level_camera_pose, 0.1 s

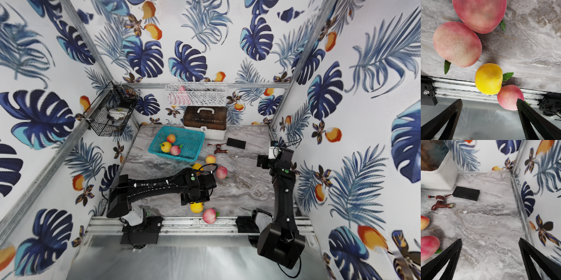R 317 689 424, 5 66 75, 100 1 -8, 93. L -78 776 224, -1 100 -1, 99 1 16, 91. Camera 895, 0 78 63, 100 0 0
R579672356505566575600501492093 L480694306499600499599501516091

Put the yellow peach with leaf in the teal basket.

R579672356505566575600500492093 L484706306506600502599494514092
